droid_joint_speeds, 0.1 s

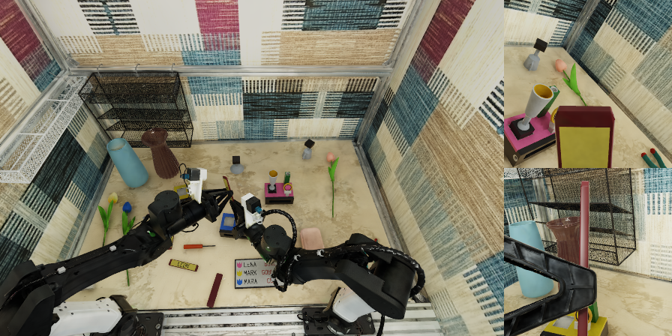R joints 55 84 24 67 19 5, 279 -10 229, 81 58 9, 58 -80 -14, 3. L joints -41 73 38 28 12 -29, 296 8 259, 60 -79 -13, -64 -57 51, 21. Camera -116 -60 887, 62 -1 -78, -3 -100 -1

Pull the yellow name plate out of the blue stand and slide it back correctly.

[0.00, 0.00, 0.00, 0.00, -0.01, 0.00, 0.70, -0.02, -0.01, -0.04, 0.05, -0.02, -0.07, 1.00]
